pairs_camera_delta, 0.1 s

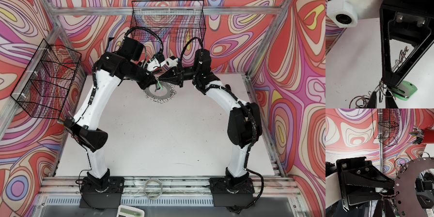R -4 -131 782, -98 19 -10, 3 58 82, 2. L -40 -120 784, 52 12 85, 53 74 -42, 10. Camera 937, -2 -56 -83

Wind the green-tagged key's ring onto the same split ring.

R: position x=+0 y=+0 z=+0 grip=-2 | L: position x=-1 y=-1 z=-4 rotation rx=+0.4 ry=+0.1 rz=-0.6 grip=-1
